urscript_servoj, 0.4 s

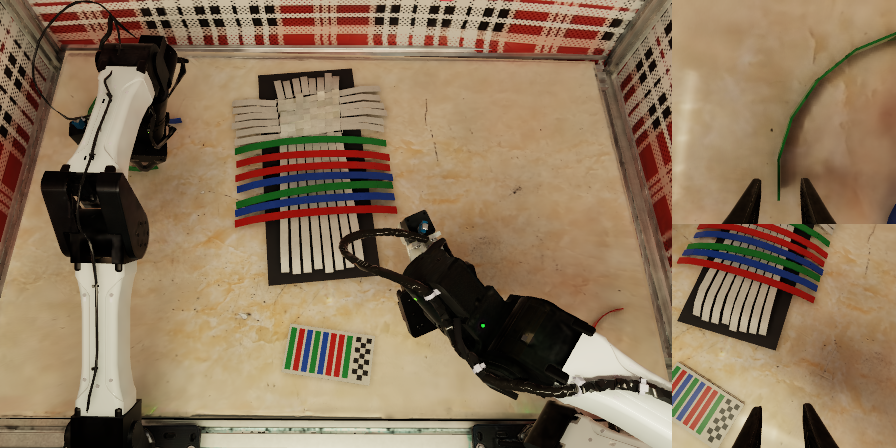R joints 52 63 49 -41 19 23, 219 -110 164, 58 24 -78, 39 -92 1, 31. L joints -2 153 145 -88 -20 -102, 488 349 37, -8 34 -94, 98 18 -2, 26. Camera -2 8 859, 40 -1 -92, -1 -100 1
servoj([0.9077, 1.0972, 0.8581, -0.7187, 0.3307, 0.3939]) # right
rq_move(174) # right
servoj([-0.0375, 2.6668, 2.5386, -1.5296, -0.3441, -1.7872]) # left
rq_move(186) # left

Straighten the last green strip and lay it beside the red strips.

servoj([0.9077, 1.0972, 0.8581, -0.7186, 0.3297, 0.3939]) # right
rq_move(173) # right
servoj([-0.0397, 2.6535, 2.4959, -1.4928, -0.3402, -1.7909]) # left
